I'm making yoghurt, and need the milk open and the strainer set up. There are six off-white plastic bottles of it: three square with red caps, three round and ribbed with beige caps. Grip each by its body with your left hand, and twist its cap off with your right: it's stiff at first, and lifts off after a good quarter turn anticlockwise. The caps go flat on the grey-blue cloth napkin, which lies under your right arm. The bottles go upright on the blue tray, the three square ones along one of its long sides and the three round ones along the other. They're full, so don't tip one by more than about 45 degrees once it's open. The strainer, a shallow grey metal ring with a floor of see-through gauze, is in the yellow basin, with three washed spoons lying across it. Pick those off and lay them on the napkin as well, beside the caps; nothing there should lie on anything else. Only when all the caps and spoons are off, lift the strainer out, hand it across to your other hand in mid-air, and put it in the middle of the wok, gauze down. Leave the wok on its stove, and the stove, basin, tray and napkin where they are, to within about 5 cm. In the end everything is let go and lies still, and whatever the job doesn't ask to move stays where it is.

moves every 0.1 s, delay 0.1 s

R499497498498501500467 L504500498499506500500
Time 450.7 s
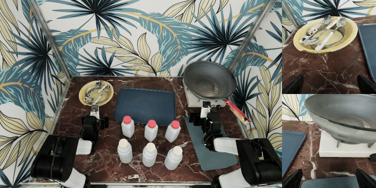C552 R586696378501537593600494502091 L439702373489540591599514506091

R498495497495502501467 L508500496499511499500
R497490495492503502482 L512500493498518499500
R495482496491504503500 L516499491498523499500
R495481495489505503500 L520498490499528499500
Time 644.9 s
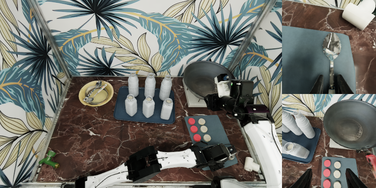C552 R584649365488568573599501516058 L605716316569570519526500404026

L472453502501498497500
L465449507501497496500
L465447513502496494500
L462456517502495494500
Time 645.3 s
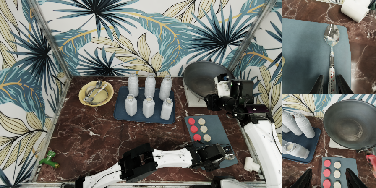C552 R584649365488568573599501516058 L597710314568571518526500404026

L458467522501494496500
L455474525501493497500
L455476525501493497500
L455475522501493497500
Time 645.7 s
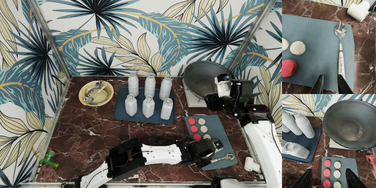C552 R584649365488568573599501516058 L585704318568570522531500405026

L456473521502494496500
L455474521502494496500
L454477521502494497500
L453481521501494498500
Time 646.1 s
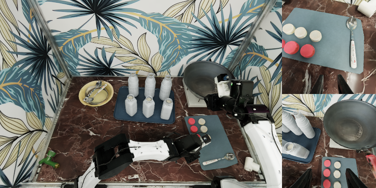C552 R584649365488568573599501516058 L571700324567569526536500407026

L453483519501494498500
L452485518500495499500
L451486517500495499500
L451486517500495499500
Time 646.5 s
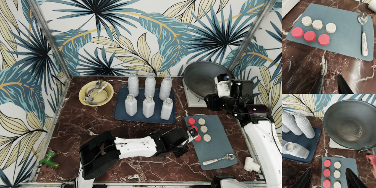C552 R584649365488568573599501516058 L558698330566569530541500409026

L451487516501495499500
L451488516501495499500
L451490515500495499500
L451491515500495500500
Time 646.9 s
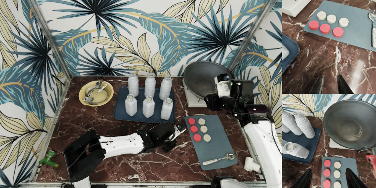C552 R584649365488568573599501516058 L542695336564569534547500412026

L451492515500495500500
L451493514500496500500
L449496512499496501500
L450497512499496501500
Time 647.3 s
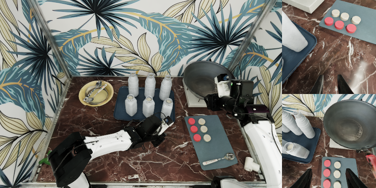C552 R584649365488568573599501516058 L531692342563568539552500415026

L450498510498497502500
L451499510498497502500
L450501509498497502500
L450502508498497502500
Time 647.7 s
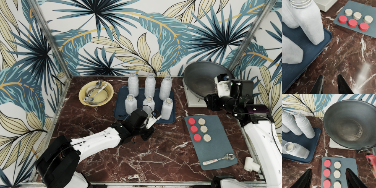C552 R584649365488568573599501516058 L518690349561567543557501418026

L451503507497497502500
L452502507497498502500
L454503507497498502500
L454504506497498502500
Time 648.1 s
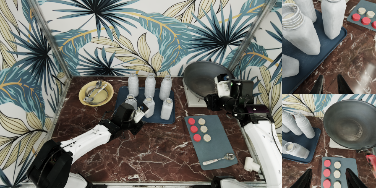C552 R584649365488568573599501516058 L504688356558566547562501422026

L455505505496498502500
L456505505496498501500
L457504506496499501500
L459502507497499500500
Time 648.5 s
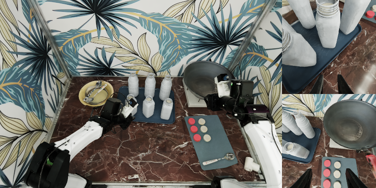C552 R584649365488568573599501516058 L488689364554568550567501426026

L460500509497499500500
L463498512498499499500
L464499514498499499500
L464502514497499499500
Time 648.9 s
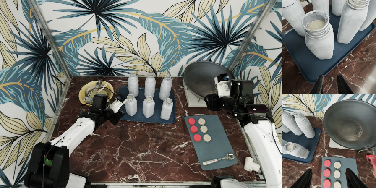C552 R584649365488568573599501516058 L476688370552567553570502429026

L464503514497499500500
L465503514497499499500
L466503514497499499500
L467503515497498499500
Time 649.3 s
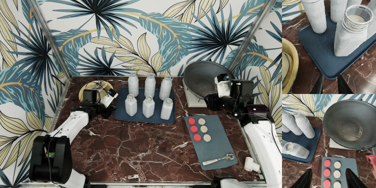C552 R584649365488568573599501516058 L464688378549567555573502432026

L467503516497498499500
L467503516497498498500
L467504516496498498500
L467504516496498498500
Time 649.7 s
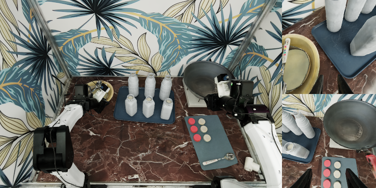C552 R584649365488568573599501516058 L452689387546567558576503436026

L468504516496498498500
L468505516496498497500
L469505516496497497500
L480505507496498497500
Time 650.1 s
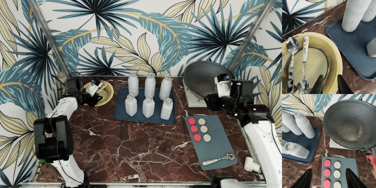C552 R584649365488568573599501516058 L441689396544567560579503439026

L483505506496499497500
L486505505496499497500
L483504508496499497500
L486506502495499497500
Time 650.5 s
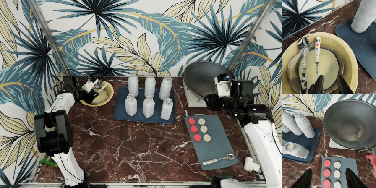C552 R584649365488568573599501516058 L435690402542567561580504441026

L491506501495499497500
L495506500495499497500
L496506501496499497500
L496507500496499497500
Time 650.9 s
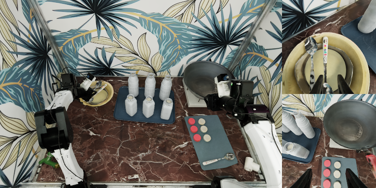C552 R584649365488568573599501516058 L432691406541567562581504442026

L496507499495499497500
L496506500496499497500
L495505500496498497500
L496506498495498497500
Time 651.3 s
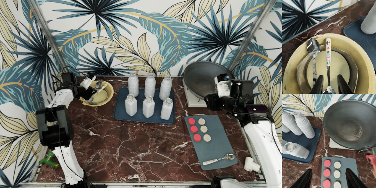C552 R584649365488568573599501516058 L431692409541567562581504442026

L496505496495498497500
L497505494495499497500
L498505492495499497500
L498505491495499497500
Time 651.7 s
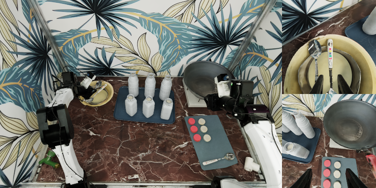C552 R584649365488568573599501516058 L431692410541567562581504442026

L497505491495498497500
L498505491495498497500
L498504492496499497500
L499503494497499497500
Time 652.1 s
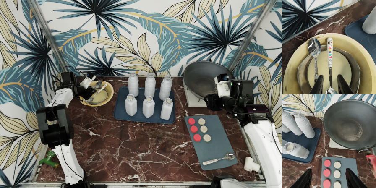C552 R584649365488568573599501516058 L430692410541568561581502442026

L500502496498499498500
L501501497
L502501498
L502501498
